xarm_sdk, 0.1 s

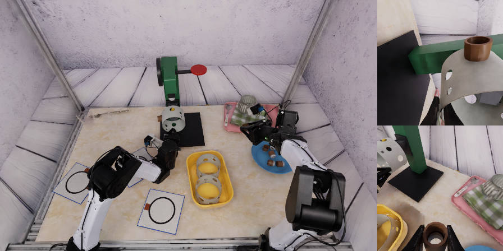R 434 -282 193, 70 55 -47, 60 -80 -5, 27. L 495 28 104, 99 -7 -9, 8 -17 98, 5. Camera -133 -49 875, 65 0 -76, -2 -100 -2
right.set_servo_cartesian([434.0, -281.9, 193.2, -173.8, -62.0, 31.1])
right.set_gripper_position(254)
left.set_servo_cartesian([495.1, 27.5, 104.0, 95.4, -9.2, 85.0])
left.set_gripper_position(44)

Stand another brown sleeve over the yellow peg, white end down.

right.set_servo_cartesian([453.4, -206.8, 233.2, -169.5, -80.6, 40.1])
right.set_gripper_position(101)
left.set_servo_cartesian([499.6, 23.5, 93.9, 94.9, -9.1, 84.1])
left.set_gripper_position(0)
